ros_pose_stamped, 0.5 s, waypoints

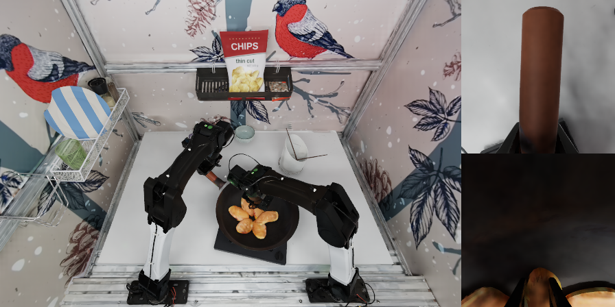R 297 -63 85, 25 -22 -94, -57 -82 4, 22. L 391 162 182, 19 29 -94, 80 -60 -2, 31. Camera -119 51 884, 64 0 -77, -1 -100 -1
right_pose: {position: {x: 0.2973, y: -0.0628, z: 0.0855}, orientation: {x: 0.941, y: -0.294, z: 0.156, w: 0.069}}
right_gripper: {position: 0.0215}
left_pose: {position: {x: 0.3907, y: 0.1621, z: 0.1825}, orientation: {x: -0.880, y: -0.441, z: -0.152, w: 0.087}}
left_gripper: {position: 0.0312}

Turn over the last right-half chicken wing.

right_pose: {position: {x: 0.2878, y: -0.0548, z: 0.1116}, orientation: {x: 0.940, y: -0.299, z: 0.151, w: 0.061}}
right_gripper: {position: 0.0027}
left_pose: {position: {x: 0.3900, y: 0.1618, z: 0.1820}, orientation: {x: -0.880, y: -0.440, z: -0.155, w: 0.090}}
left_gripper: {position: 0.0245}
